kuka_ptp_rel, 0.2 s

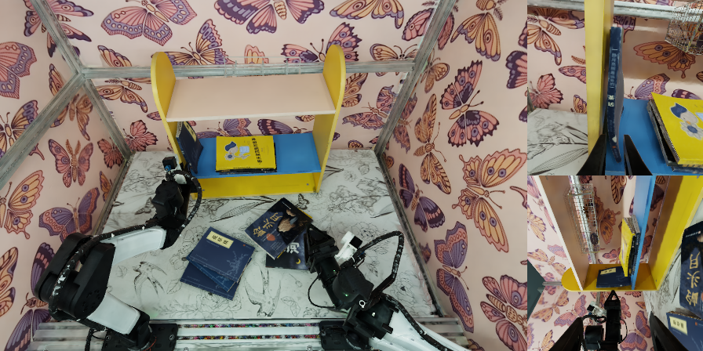R joints 55 17 9 8 35 90, 209 -170 224, 94 35 1, 1 1 -100, 59. L joints -21 90 41 49 -24 -5, 447 204 237, 100 5 0, 5 -99 9, 18. Camera -130 -55 882, 64 0 -77, -1 -100 -1

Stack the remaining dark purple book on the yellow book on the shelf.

R: GRIP(59.6)
L: PTP_REL {A1 -0.24, A2 -0.44, A3 -0.53, A4 0.37, A5 -0.18, A6 0.69}
L: GRIP(19.8)
